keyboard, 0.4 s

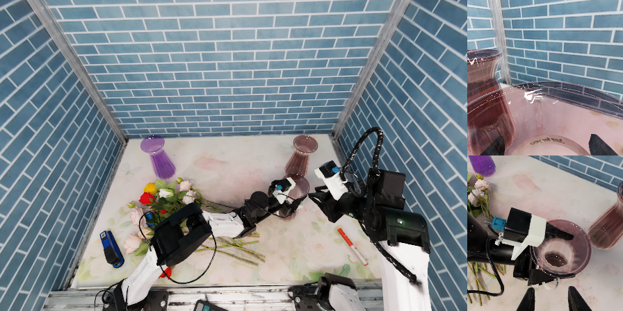R 232 555 302, -46 61 64, 80 -1 59, 27. L 216 677 386, 86 -3 51, 51 0 -86, 71. Camera 846, -1 78 63, 100 2 0

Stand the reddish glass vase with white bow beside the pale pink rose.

R> x1 L> d1 r2 w1 j1 x41
